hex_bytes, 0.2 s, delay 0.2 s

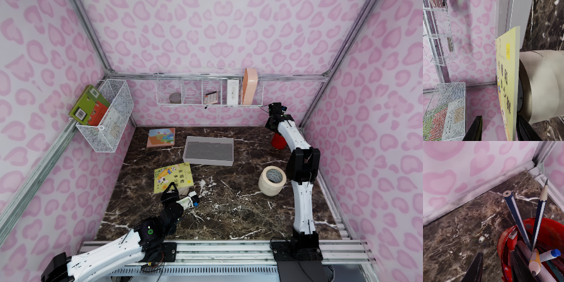R 384 755 730, 34 76 56, 85 0 -53, 30. L -167 733 339, -7 24 97, 7 97 -23, 38. Camera 880, 0 77 64, 100 0 0

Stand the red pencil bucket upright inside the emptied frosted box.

7FE80D80C7F380580EC0480B81F8037F980B7FA2EA
